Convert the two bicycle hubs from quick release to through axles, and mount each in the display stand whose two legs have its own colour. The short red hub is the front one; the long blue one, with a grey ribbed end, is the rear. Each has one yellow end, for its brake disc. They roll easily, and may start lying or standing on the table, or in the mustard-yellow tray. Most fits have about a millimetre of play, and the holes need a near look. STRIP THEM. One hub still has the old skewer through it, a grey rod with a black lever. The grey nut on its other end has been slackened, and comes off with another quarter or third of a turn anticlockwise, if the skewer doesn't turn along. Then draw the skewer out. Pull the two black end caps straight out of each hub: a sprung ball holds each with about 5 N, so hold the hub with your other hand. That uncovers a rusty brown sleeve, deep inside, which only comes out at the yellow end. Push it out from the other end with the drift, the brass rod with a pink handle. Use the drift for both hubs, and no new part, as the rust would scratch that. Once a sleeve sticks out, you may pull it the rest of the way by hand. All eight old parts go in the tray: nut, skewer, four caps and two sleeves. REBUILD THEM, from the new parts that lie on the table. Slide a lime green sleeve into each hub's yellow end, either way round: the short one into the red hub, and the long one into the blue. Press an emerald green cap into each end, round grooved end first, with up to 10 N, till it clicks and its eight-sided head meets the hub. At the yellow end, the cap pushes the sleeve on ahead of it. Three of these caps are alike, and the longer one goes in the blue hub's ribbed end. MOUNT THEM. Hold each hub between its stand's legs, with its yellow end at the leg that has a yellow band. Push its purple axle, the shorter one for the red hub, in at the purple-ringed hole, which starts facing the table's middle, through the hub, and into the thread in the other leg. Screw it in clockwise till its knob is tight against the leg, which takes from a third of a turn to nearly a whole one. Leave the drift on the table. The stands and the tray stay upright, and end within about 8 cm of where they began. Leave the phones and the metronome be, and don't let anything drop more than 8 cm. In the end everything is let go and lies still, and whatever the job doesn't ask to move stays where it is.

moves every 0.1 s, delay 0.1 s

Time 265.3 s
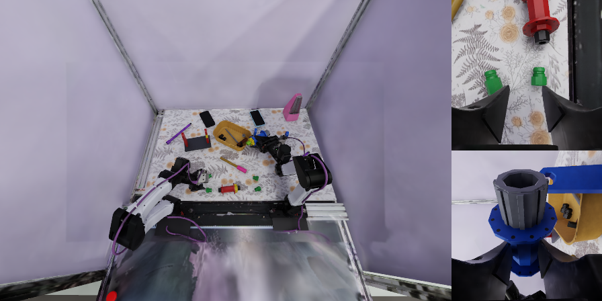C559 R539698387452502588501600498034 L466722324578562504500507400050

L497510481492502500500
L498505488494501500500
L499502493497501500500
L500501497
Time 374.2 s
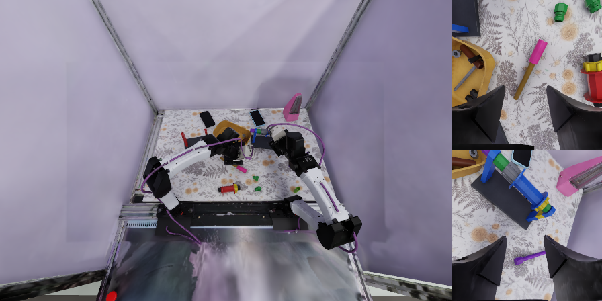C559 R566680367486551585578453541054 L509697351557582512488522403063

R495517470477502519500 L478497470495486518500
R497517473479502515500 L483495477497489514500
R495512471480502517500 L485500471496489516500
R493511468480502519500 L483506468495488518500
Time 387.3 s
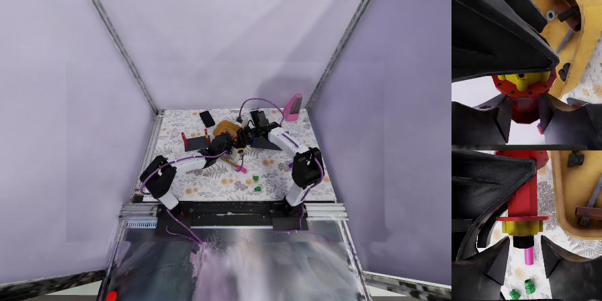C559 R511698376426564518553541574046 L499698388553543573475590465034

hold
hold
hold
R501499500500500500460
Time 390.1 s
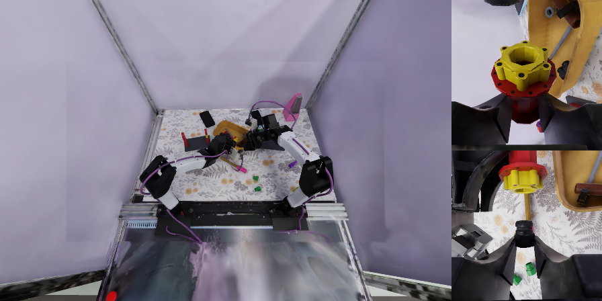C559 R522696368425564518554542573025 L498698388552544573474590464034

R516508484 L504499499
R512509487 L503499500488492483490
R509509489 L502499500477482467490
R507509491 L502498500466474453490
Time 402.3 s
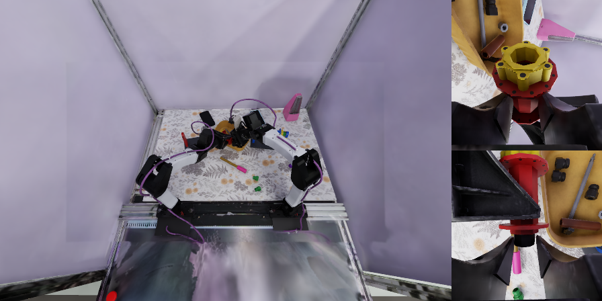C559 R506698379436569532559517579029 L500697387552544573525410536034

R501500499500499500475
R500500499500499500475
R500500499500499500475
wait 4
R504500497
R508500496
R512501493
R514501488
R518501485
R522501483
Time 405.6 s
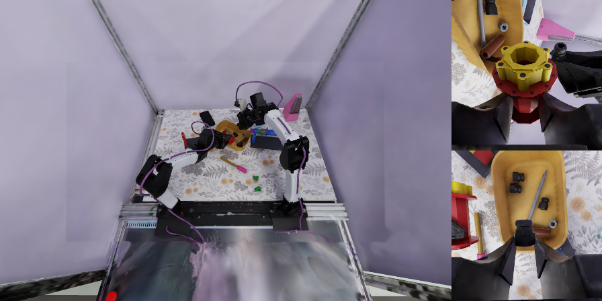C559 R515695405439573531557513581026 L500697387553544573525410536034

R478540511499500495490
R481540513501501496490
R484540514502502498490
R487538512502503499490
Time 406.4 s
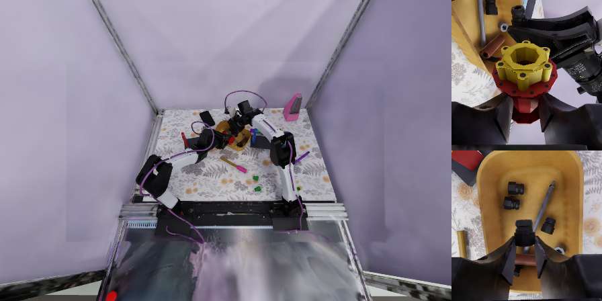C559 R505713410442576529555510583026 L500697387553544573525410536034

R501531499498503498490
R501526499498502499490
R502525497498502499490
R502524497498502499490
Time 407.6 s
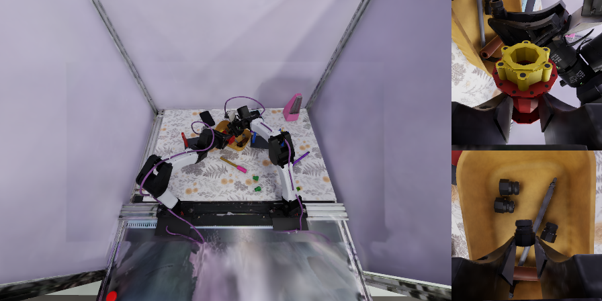C559 R504722411442575530555510583026 L500697387553543573525410535034

R504516494497502498514
R503515495497502498512
R502511496498502499511
R501504499
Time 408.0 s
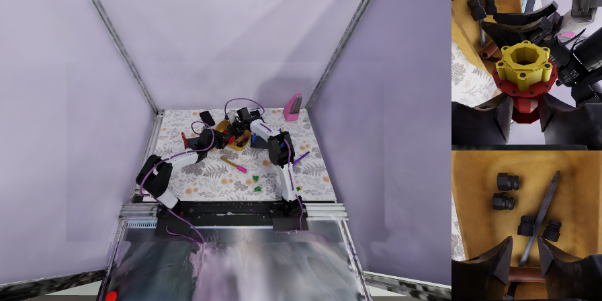C559 R505726410443577529556511582037 L500697387553543573525410535034

hold
R500498501
R500497501
R500497501
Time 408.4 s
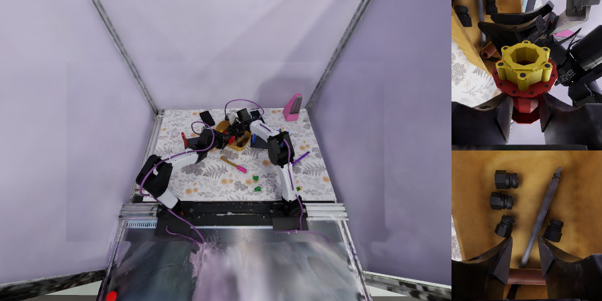C559 R505727409444577529557511581038 L500697387553544573525410535034

R500497501
R500497500
R500497500
R500497500
R500497500
R500497500
R500498500
R500497500
R500497500
R500498500
R500497500
R500498500
R500498500
R500498500
R500498500
R500498500
R500498500
R500498500
R500498500
R500498500
R500498500
hold
R500498500
R500488500
R500479500
R500465500
R499450502
R505437504503500501509
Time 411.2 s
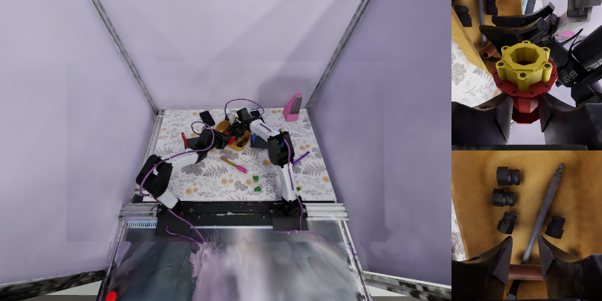C559 R505725408444578527557512581038 L500698387553544573525410536034

R511432503503500502509
R525433498504500502507
R537438494504499503500
R548447486506499505500
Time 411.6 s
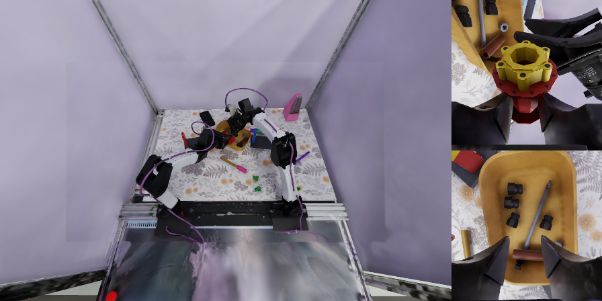C559 R507706410443576531557509581046 L500698387553544573525410536034

R549454479508498507500
R539474467508497508500
R526486465510496509500
R510495478510495508500
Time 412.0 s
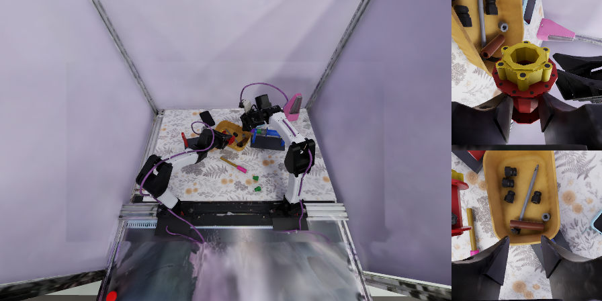C559 R524692399439570538559508581046 L500698387553544573525410536034

R502502479510495508500
R498506480511496509500
R499510479509497508500
R497509477510498509500
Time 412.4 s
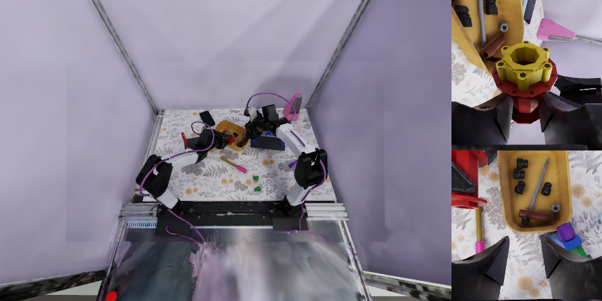C559 R526695390435565539556506582046 L500698387553544573525410536034

R492506480511498510500
R490512475510498509500
R488516473508498509500
R484516473509498509500
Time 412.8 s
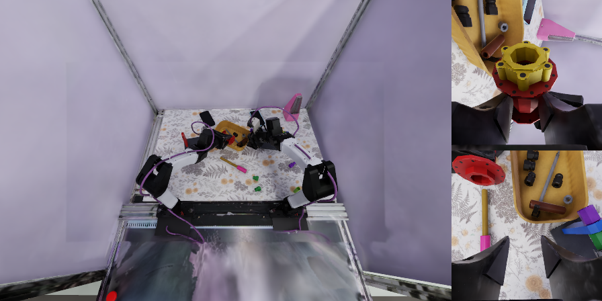C559 R527699379431558544556503583046 L500698387553544573525410536034

R484518474508498509500
R483519475508499509500
R483520478508500509500
R484521479507501508500
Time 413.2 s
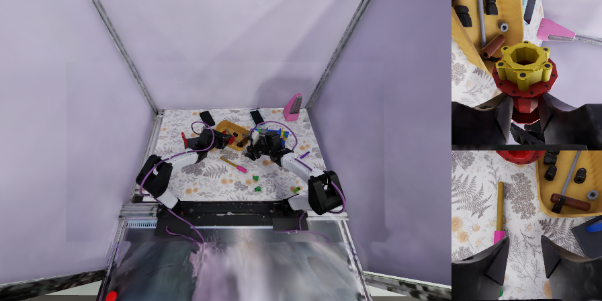C559 R524707367426552544552503585046 L500698387553544573525410536034

R485521482507502507500
R486518487507502507500
R487515491507503506500
R489511495506503506500
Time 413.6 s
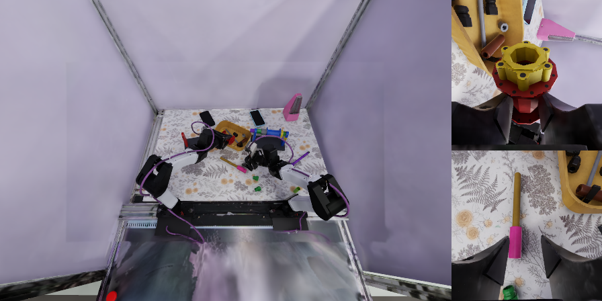C559 R520716357423547544551502586046 L500698387553544573525410536034

R491507499505503505500
R494508502504503504500
R495510503503503503500
R496514501
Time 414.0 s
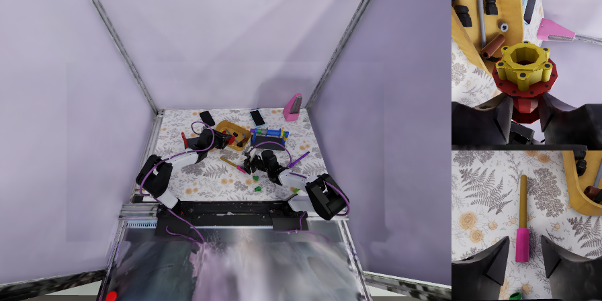C559 R518718355422541546551500586046 L500698387553544573525410536034

R497515500
R497514500
R497514501
R497515500
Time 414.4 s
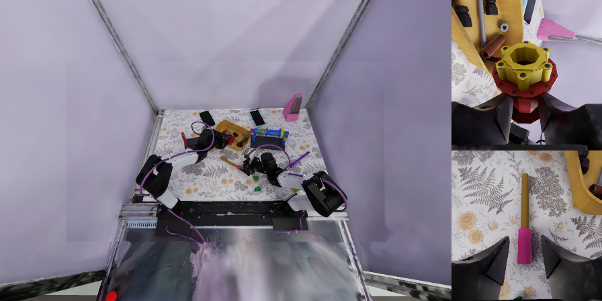C559 R517720354421540547551500586046 L500698387553544573525410536034

R499513501
R499509501
R500507502
R500507502
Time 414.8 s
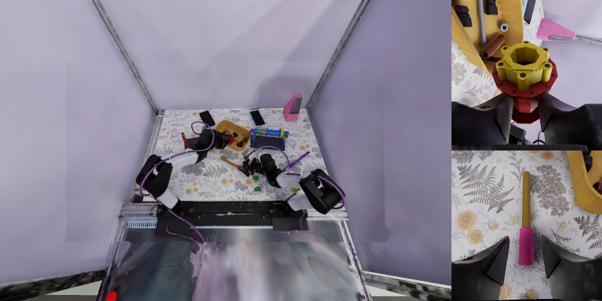C559 R516722353421539548552499586046 L500698387553544573525410536034

R500508501
R500509501
R500508500
R501506500
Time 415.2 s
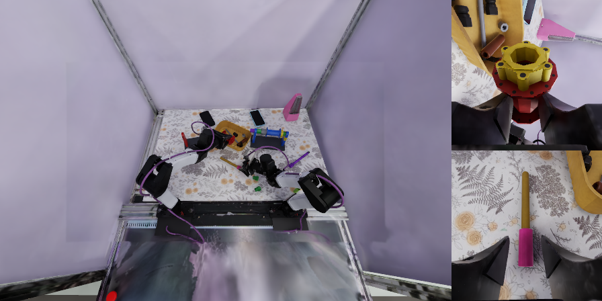C559 R516723354422540548552500585046 L500698387553544573525410536034

hold
hold
hold
hold
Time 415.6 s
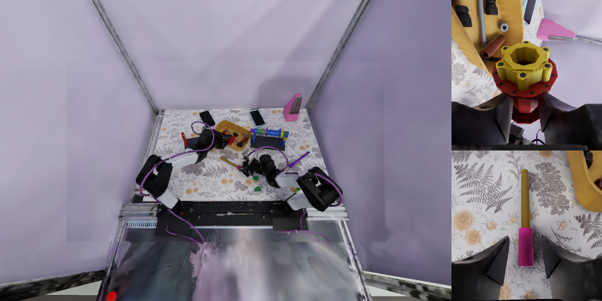C559 R516724354422540549553500585046 L500698387553544573525410536034

hold
R498508502
R496515503
R496515503
R495511503
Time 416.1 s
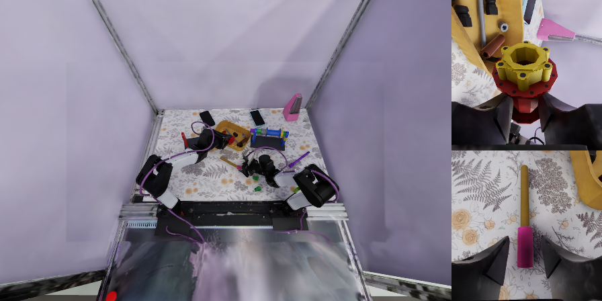C559 R516727354423542548553501585046 L500698387553544573525410536034

R493503505503499502500
R492502506504499503500
R493504505503500502500
R494500504503500502500
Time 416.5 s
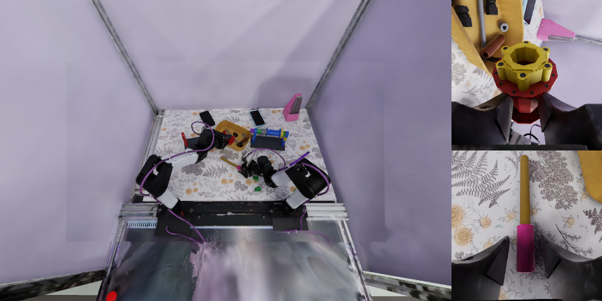C559 R515732355423542547553501585046 L500698387553544573525410536034

R495499504503500502500
R495500504
R496504504
R496504502
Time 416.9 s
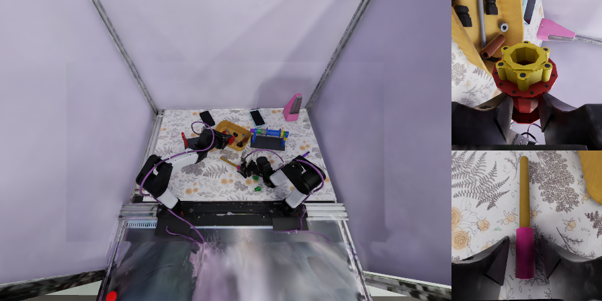C559 R514733355422541548553500585046 L500698387553544573525410536034

R497500502
R498500501
hold
hold
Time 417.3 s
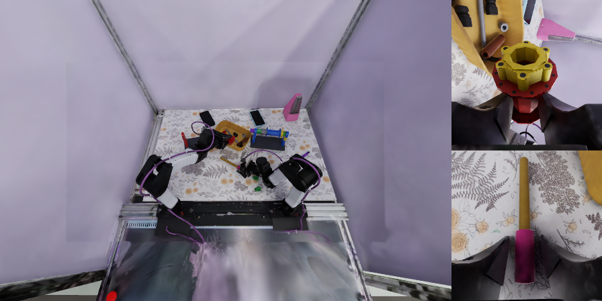C559 R513734356422540549553500585046 L500698387553544573525410536034

R499500500500500500460
R499500500500500500460
R499500500500500500467
R499500500500500500477
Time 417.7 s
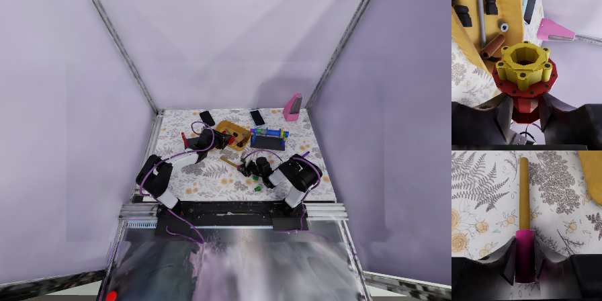C559 R513734356422540549553500585024 L500698387553544573525410536034

R499500500499500500477
R500500500499500500477
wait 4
R500492500
R500484500
R512477496496500501490
R522470493494500503490
R534463491489501507490
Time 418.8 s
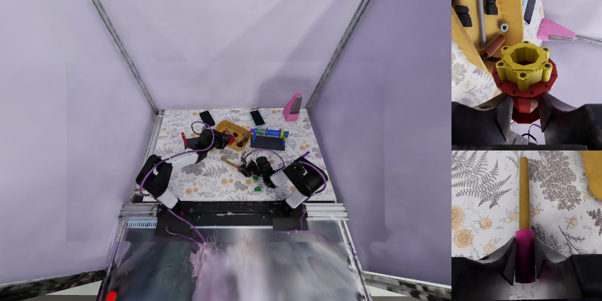C559 R515731354423542548553502584024 L500698387553544573525410536034

R544463488484501510490
R545468482479499512490
R541471479475497513490
R530466481475494516490
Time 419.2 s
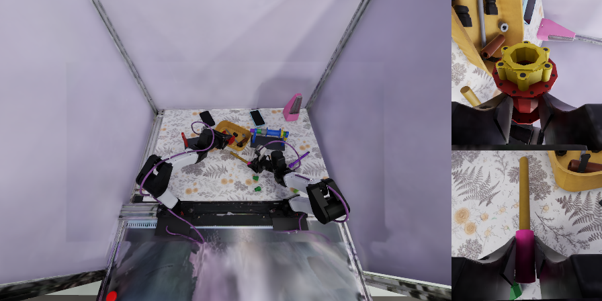C559 R530719355424541550560516578024 L500698387553544573525410536034

R522456485477494518490
R513448490480494521490
R507444492481494522490
R495448497484494521490
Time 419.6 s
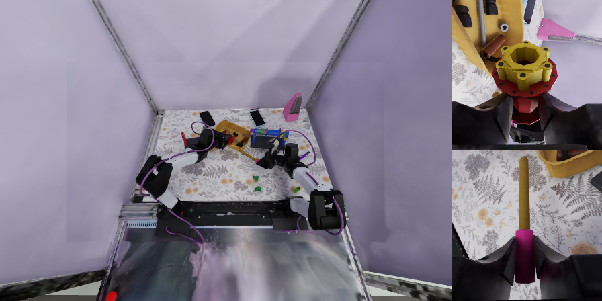C559 R541707355419539543558544569024 L500698387553544573525410536034

R487453502486495519490
R482469503490495514490
R483479503494496510490
R484484504499496507490
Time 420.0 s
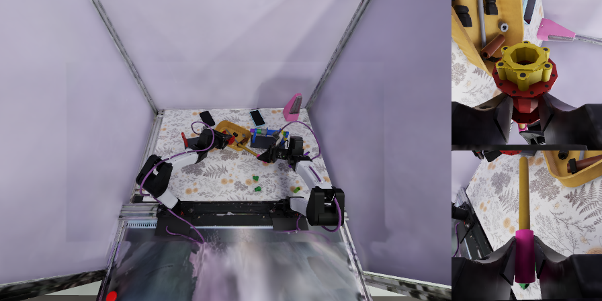C559 R539700357414534539552559562024 L500698387553544573525410536034

R487484506503496505490
R489484509505497504490
R490484510506497503490
R490484511507497503490
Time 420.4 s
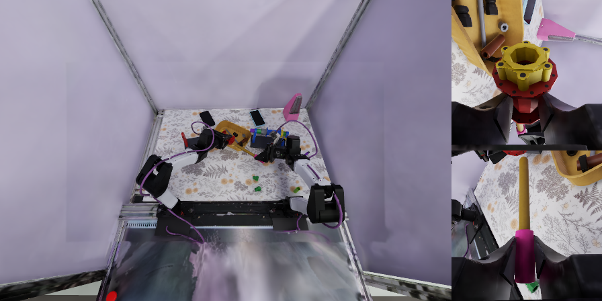C559 R536699357413533536548564559024 L500698387553544573525410536034

R493484511507498502490
R495484511508499502490
R497485510508499501490
R498485509508499501490
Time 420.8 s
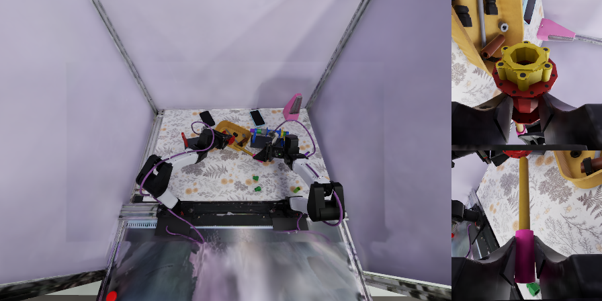C559 R534699358412532535547565560024 L500698387553544573525410536034

R498486508507499501490
R498486507507498501490
R498488506506498501490
R498492504504499501490
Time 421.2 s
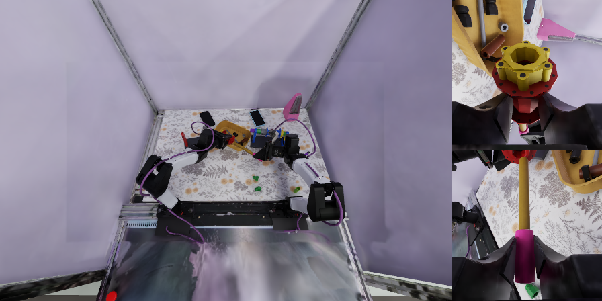C559 R534697359412531536547563562024 L500698387553544573525410536034

R499497501
R499500498
R499501498
R499501497
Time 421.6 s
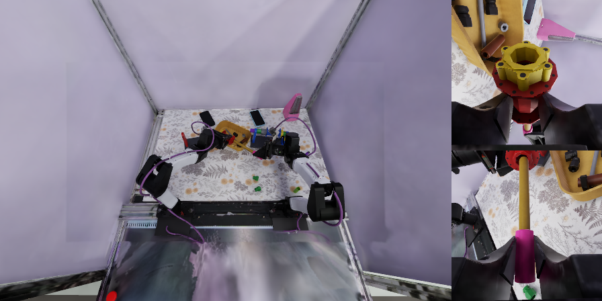C559 R534695360412529537547561564024 L500698387553544573525410536034

R499501497
R500501497
R500501498
R500501498
R500501498
R500502499
R500502499
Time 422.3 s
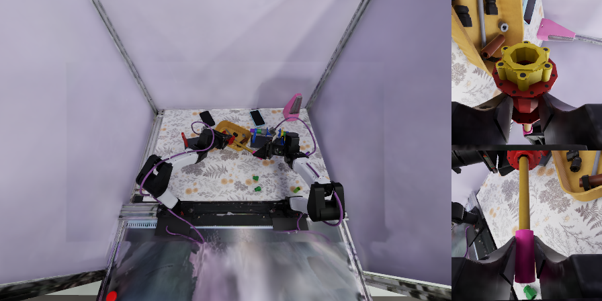C559 R533695360411529536546561564024 L500698387553544573525410536034

R500502499
hold
R500502499
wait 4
R498502501
R495502502
R493502504
R495501505
R499500506
R500500506502502499490
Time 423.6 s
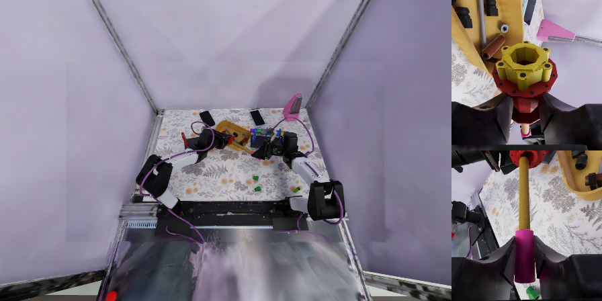C559 R531696359410529534544563564024 L499698387552544573525410536034

R501500506502502499490
R501500506503502499490
R501500506503502499490
R501500506503502499490
R501500506502502499490
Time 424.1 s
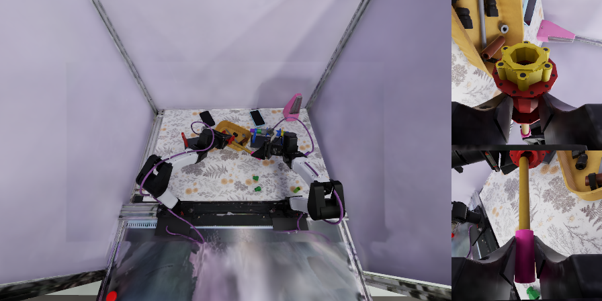C559 R531696359410529534544563564024 L499698387552544574525410536034

R501500505502502499490
R501500504 L502499499
R501500503 L502499498
R502500503 L502499498
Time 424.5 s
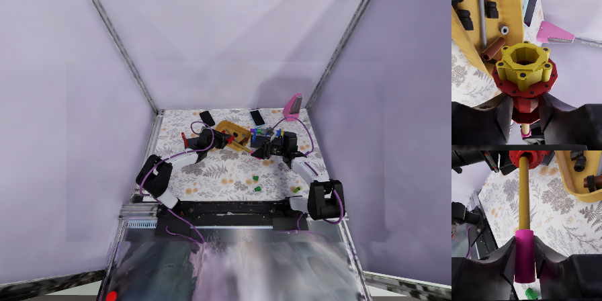C559 R531696361411528535545562564024 L499698387552544574525410536034

hold
R500501497
R500501497
R500501497
R500501497
R500501497
R500501497
R500501497
R500501498
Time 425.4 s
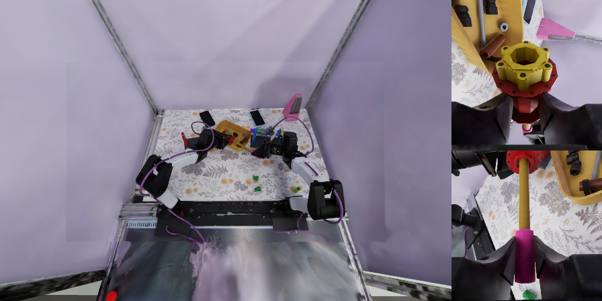C559 R531695361411528537546561565024 L500698387553544573525410536034

R500500498
hold
hold
hold
